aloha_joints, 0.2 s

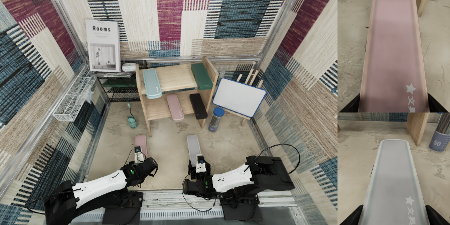R joints 88 86 27 -16 69 73, 170 -101 80, 93 4 -37, 5 -100 1, 74. L joints -54 52 18 -31 -40 -55, 190 220 63, 69 11 -71, 15 -99 0, 74. Camera -129 48 897, 64 0 -77, -2 -100 -2
[-0.951, 0.912, 0.313, -0.546, -0.702, -0.960, 0.80, 1.529, 1.507, 0.468, -0.274, 1.198, 1.276, 0.80]

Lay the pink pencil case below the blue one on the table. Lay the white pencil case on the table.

[-0.913, 0.955, 0.215, -0.376, -0.693, -0.920, 0.36, 1.511, 1.639, 0.396, -0.095, 1.221, 1.309, 0.35]
